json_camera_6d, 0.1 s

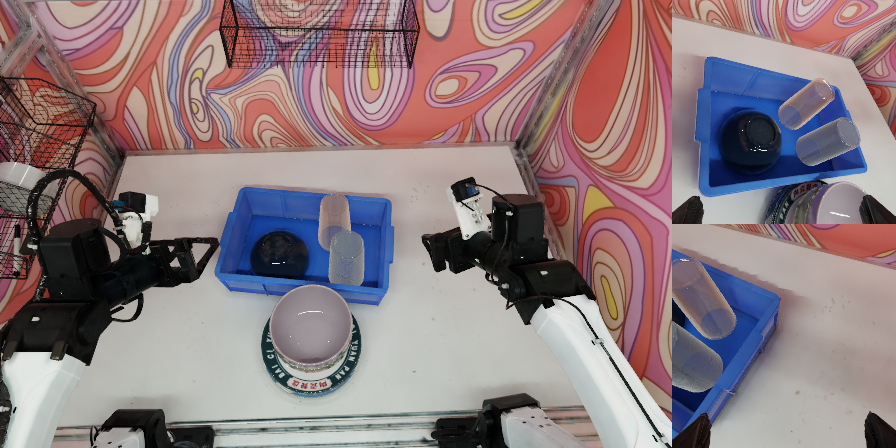R 206 16 744, -29 -25 92, 93 -32 21, 87. L -238 36 678, 50 -34 80, 83 -8 -56, 90. Camera 848, 0 -56 -83
{"right": {"position": [0.206, 0.016, 0.744], "rotation": [-0.240, -0.916, -0.322, 0.925, -0.316, 0.211], "gripper": 0.087}, "left": {"position": [-0.238, 0.036, 0.678], "rotation": [-0.248, -0.939, -0.239, 0.828, -0.077, -0.556], "gripper": 0.090}}

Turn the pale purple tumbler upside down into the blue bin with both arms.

{"right": {"position": [0.205, 0.014, 0.740], "rotation": [-0.246, -0.909, -0.337, 0.920, -0.329, 0.215], "gripper": 0.087}, "left": {"position": [-0.238, 0.036, 0.678], "rotation": [-0.246, -0.940, -0.238, 0.828, -0.077, -0.555], "gripper": 0.090}}
